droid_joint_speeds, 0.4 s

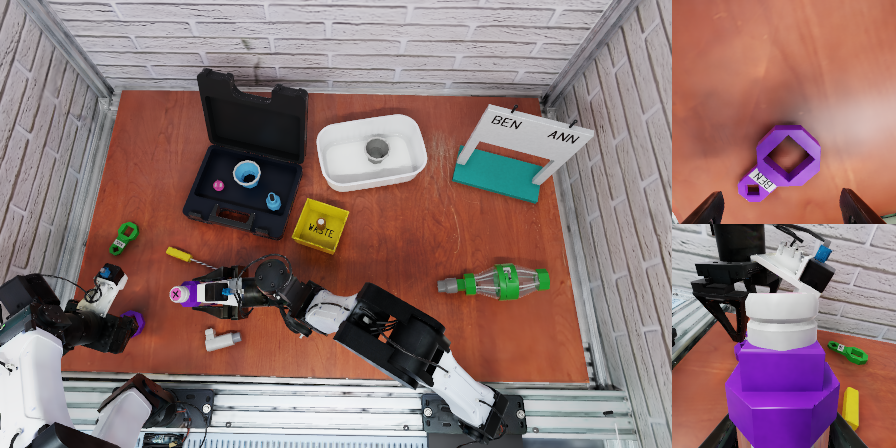R joints 60 132 68 57 -32 -15, 211 236 96, -3 99 -12, 98 5 18, 46. L joints 43 65 36 -54 9 57, 155 410 62, 19 -3 -98, -27 -96 -2, 74. Camera 67 -30 911, 34 0 -94, 2 -100 1

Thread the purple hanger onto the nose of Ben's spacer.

[0.00, 0.00, 0.00, 0.00, 0.00, 0.00, 0.99, 0.00, 0.01, 0.01, -0.01, 0.00, 0.01, 0.17]
